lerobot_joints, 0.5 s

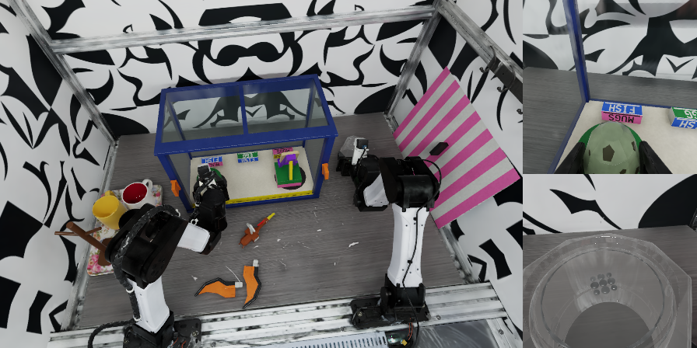R joints -4 134 52 66 -1 0, 531 -347 27, 96 -7 -26, -7 -100 0, 81. L joints -32 110 37 60 -39 -9, 431 169 116, 97 16 -18, 16 -99 0, 43. Camera -93 30 889, 56 -4 -83, -10 -99 -3
{"right_j1.pos": -4.5, "right_j2.pos": 133.8, "right_j3.pos": 52.3, "right_j4.pos": 66.3, "right_j5.pos": -0.6, "right_j6.pos": -0.4, "right_grip.pos": 85, "left_j1.pos": -31.5, "left_j2.pos": 110.0, "left_j3.pos": 37.1, "left_j4.pos": 60.4, "left_j5.pos": -39.3, "left_j6.pos": -8.7, "left_grip.pos": 45}

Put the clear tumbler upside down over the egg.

{"right_j1.pos": -4.4, "right_j2.pos": 133.8, "right_j3.pos": 52.3, "right_j4.pos": 66.3, "right_j5.pos": -0.6, "right_j6.pos": -0.4, "right_grip.pos": 42, "left_j1.pos": -28.3, "left_j2.pos": 116.5, "left_j3.pos": 40.6, "left_j4.pos": 67.2, "left_j5.pos": -35.4, "left_j6.pos": -6.1, "left_grip.pos": 0}
